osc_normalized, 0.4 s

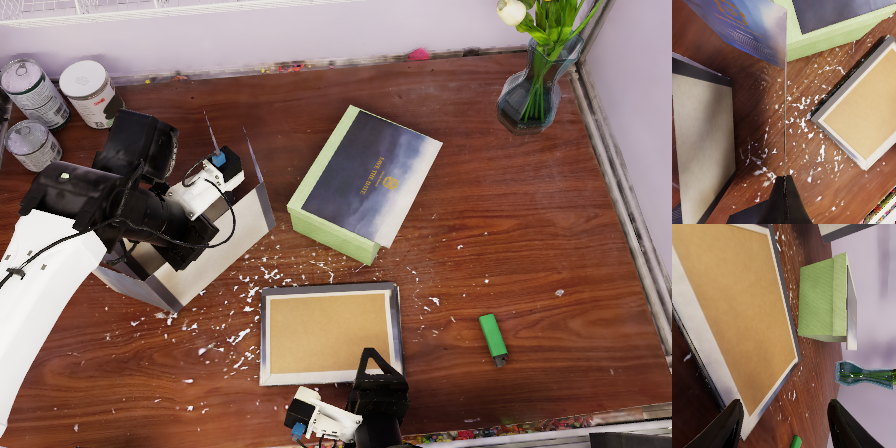R 161 -31 81, 87 13 -47, 49 -21 85, 63. L 319 188 196, 25 -24 -94, -70 -71 -1, 1. Camera 9 -6 874, 43 2 -90, 1 -100 -2

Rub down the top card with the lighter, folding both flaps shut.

[0.076, -0.209, 0.042, 0.130, 0.270, -0.294, -0.35, -0.215, -0.052, 0.047, 0.149, -0.324, -0.128, 1.00]
